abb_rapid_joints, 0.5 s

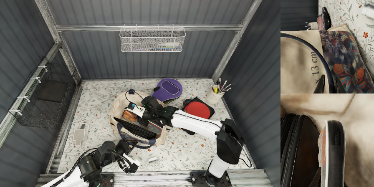R joints 51 100 76 -20 -5 -18, 299 81 173, 39 61 -69, 91 -39 16, 20. L joints -55 26 13 -8 1 95, 149 91 150, 53 -77 -36, -14 35 -93, 15. Camera -118 63 893, 63 -1 -78, -2 -100 -1
T_ROB_R: MoveAbsJ [50.8,100.2,76.4,-19.9,-5.0,-18.3], vmax, fine, tool0;
T_ROB_R: g_MoveTo 20.1;
T_ROB_L: MoveAbsJ [-54.7,26.2,12.6,-7.8,0.5,95.5], vmax, fine, tool0;
T_ROB_L: g_MoveTo 15.3;

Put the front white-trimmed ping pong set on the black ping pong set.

T_ROB_R: MoveAbsJ [50.3,89.1,60.4,1.0,-9.8,-19.2], vmax, fine, tool0;
T_ROB_R: g_MoveTo 0.0;
T_ROB_L: MoveAbsJ [-54.9,26.3,12.3,-7.2,0.5,95.5], vmax, fine, tool0;
T_ROB_L: g_MoveTo 0.0;
